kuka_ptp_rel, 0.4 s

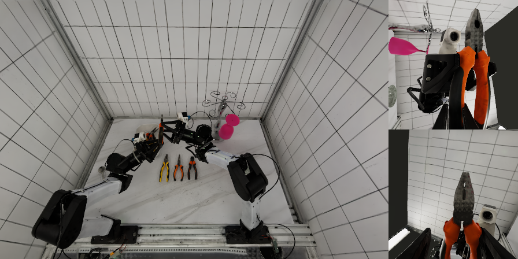R joints 33 110 71 63 -44 100, 364 80 341, 15 95 29, 17 26 -95, 63. L joints -17 77 28 70 40 -106, 310 97 305, 50 -82 27, -10 25 96, 15. Camera -116 -55 899, 65 0 -76, 0 -100 0

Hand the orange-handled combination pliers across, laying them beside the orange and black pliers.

R: PTP_REL {A1 0.67, A2 0.69, A3 1.42, A4 -0.97, A5 0.74, A6 -0.64}
R: GRIP(64.1)
L: GRIP(0.0)
